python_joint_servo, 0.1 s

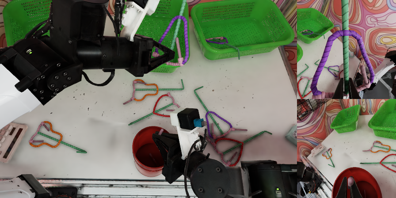R joints 87 52 39 -18 38 40, 122 -24 223, 66 64 -39, 55 -77 -33, 5. L joints -41 80 80 -23 31 -25, 261 -37 348, 26 -90 -34, -70 -42 58, 6. Camera -16 15 690, 45 -3 -89, -1 -100 3
right.servo_j([1.512, 0.904, 0.684, -0.309, 0.666, 0.704])
right.gripper.move(0.005)
left.servo_j([-0.716, 1.400, 1.391, -0.399, 0.547, -0.438])
left.gripper.move(0.006)

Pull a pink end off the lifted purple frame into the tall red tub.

right.servo_j([1.518, 0.921, 0.693, -0.325, 0.642, 0.727])
right.gripper.move(0.002)
left.servo_j([-0.739, 1.376, 1.374, -0.376, 0.497, -0.369])
left.gripper.move(0.004)
